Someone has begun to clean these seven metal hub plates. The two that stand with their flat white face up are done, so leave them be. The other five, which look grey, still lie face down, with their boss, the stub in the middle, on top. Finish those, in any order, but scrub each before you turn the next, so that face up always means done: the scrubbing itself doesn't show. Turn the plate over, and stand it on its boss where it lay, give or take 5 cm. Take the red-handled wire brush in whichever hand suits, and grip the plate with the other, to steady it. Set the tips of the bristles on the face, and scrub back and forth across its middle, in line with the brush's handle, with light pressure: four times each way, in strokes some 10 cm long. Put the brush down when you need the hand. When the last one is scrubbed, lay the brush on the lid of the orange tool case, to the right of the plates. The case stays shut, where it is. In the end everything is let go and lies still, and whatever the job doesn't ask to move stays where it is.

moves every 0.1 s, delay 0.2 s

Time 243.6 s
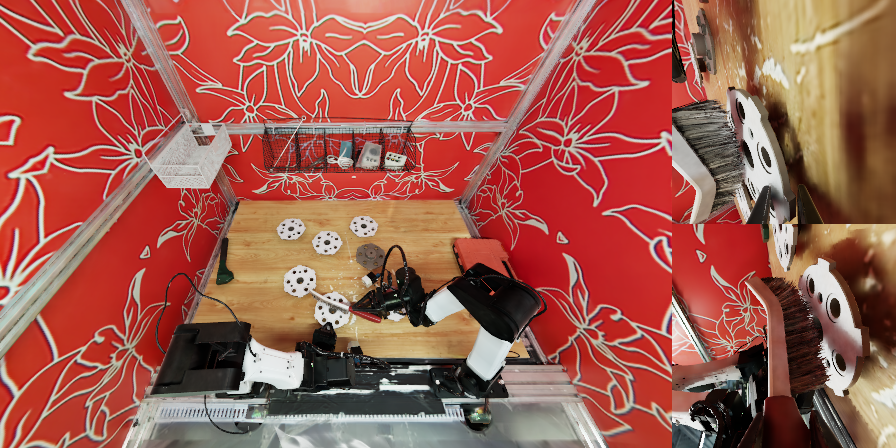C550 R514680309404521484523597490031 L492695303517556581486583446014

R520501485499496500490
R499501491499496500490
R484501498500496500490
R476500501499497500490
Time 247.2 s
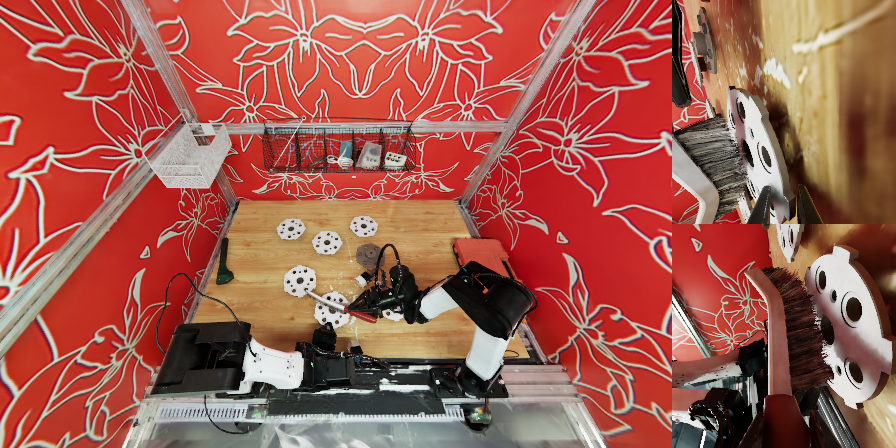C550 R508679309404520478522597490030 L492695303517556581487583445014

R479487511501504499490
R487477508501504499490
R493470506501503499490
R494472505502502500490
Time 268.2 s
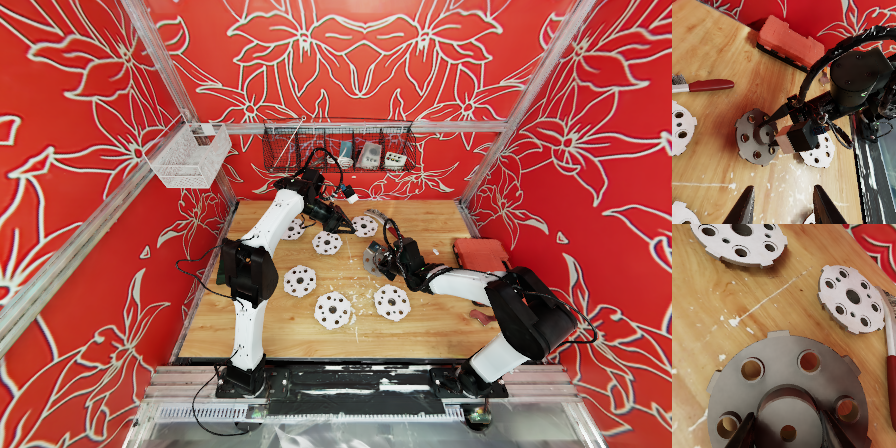C550 R539683360460565565560465572042 L513641362582557492516464408036

R479422502542494509490
R487423497542498510490
R494424495542501511490
R498427494539503511490
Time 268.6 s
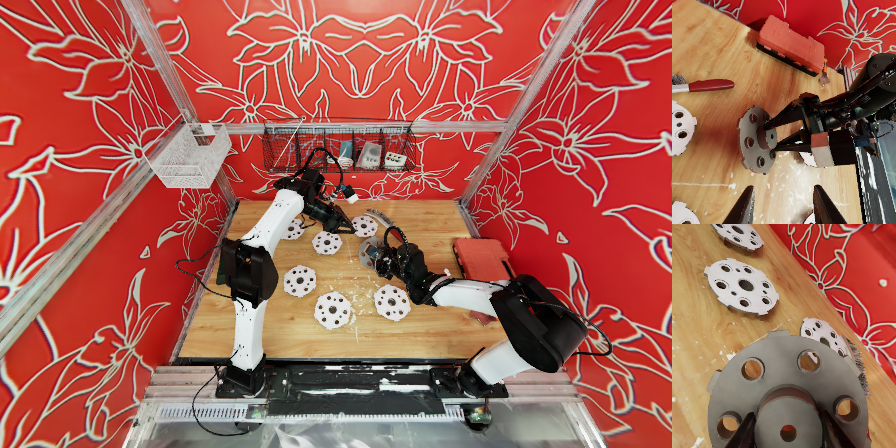C550 R534674359452544576554447565042 L513641362582557492516464408036

R500428495537503512490
R501434499530503511490
R502442501524502511490
R502452502518502509490
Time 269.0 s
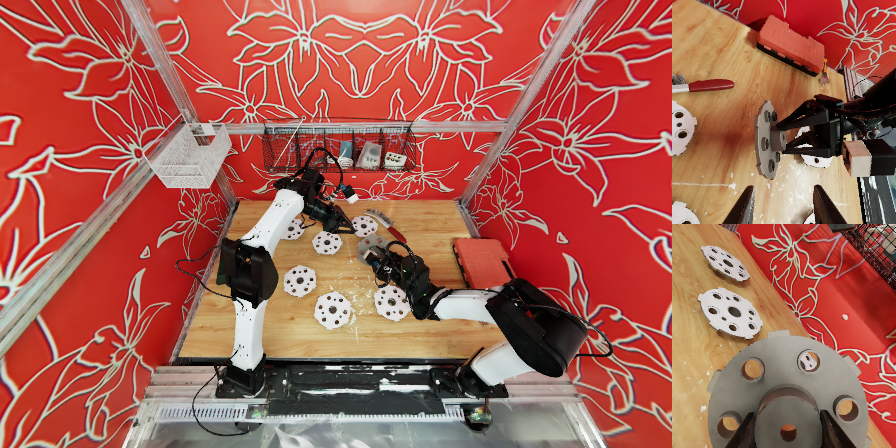C550 R533666357451524584555435552042 L513641362582557492516464408036

R502460500515502508490
R502464499513501507490
R502466499512501507490
R501469498511501506490
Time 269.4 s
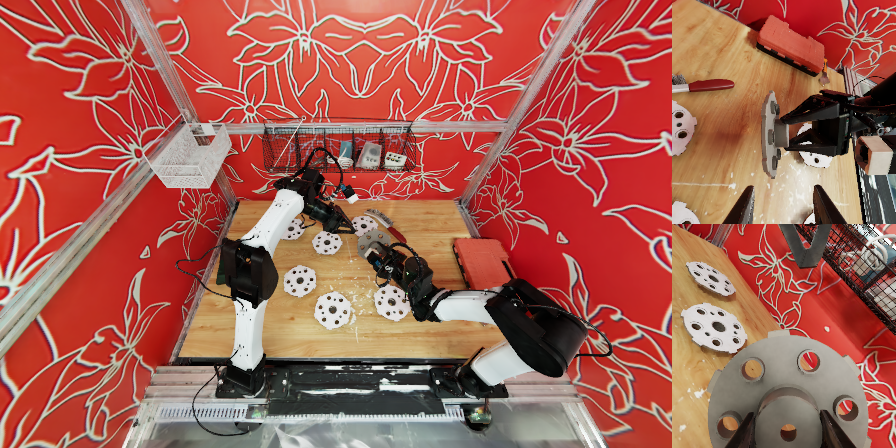C550 R533661358451516586558432545042 L513641362582557492516464408036

R501472499509500506490
R500478499507500505490
R500487500504500503490
R500495500
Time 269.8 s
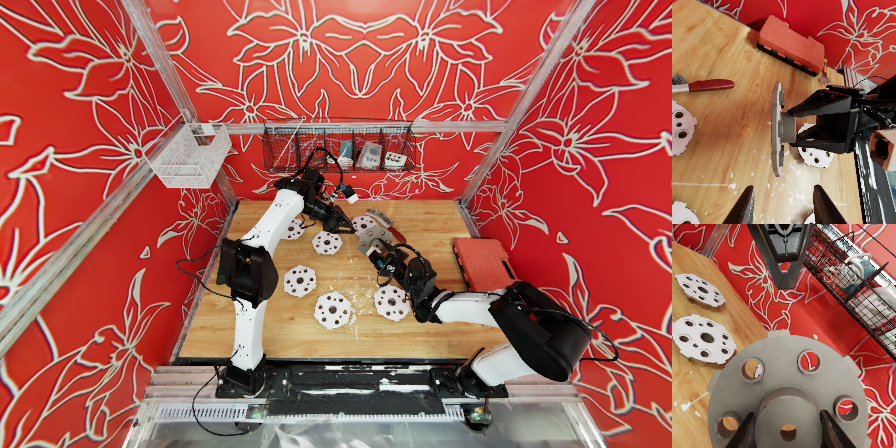C550 R533655357451508587561431540042 L513641362582557492516464408036

hold
hold
hold
hold
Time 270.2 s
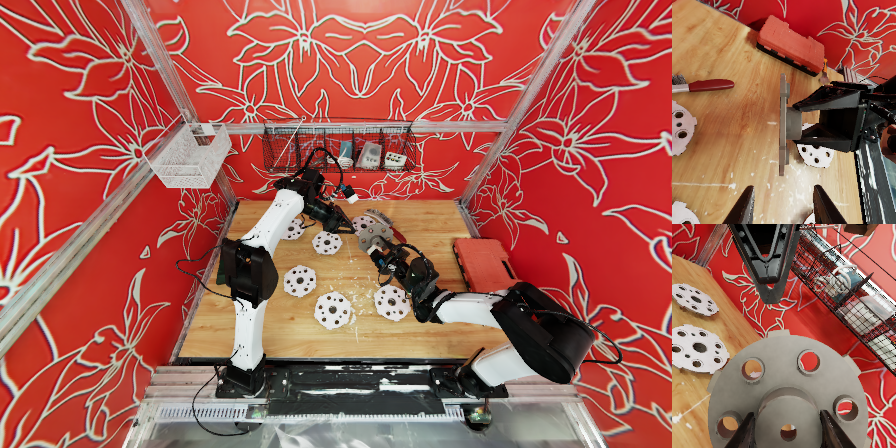C550 R533653357451504587562432538042 L513641362582557492516464408036

hold
R500502500
R500502500
R500503500
R499503500
R500503500
R500503500
R500503500
R500502500
R500502500
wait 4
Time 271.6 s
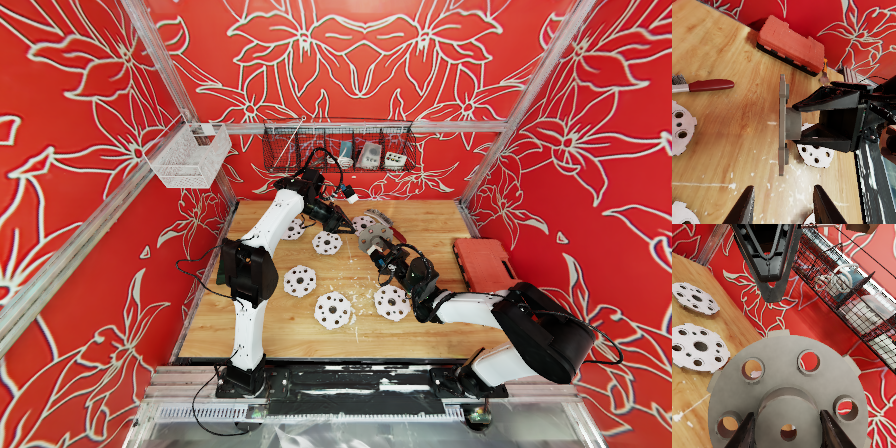C550 R533653357451505587562432538042 L513641362582557492516464408036

L504504500
L509507500501500500500
L513510500
L516509499
L515505500504500499500
L512502501504499499500
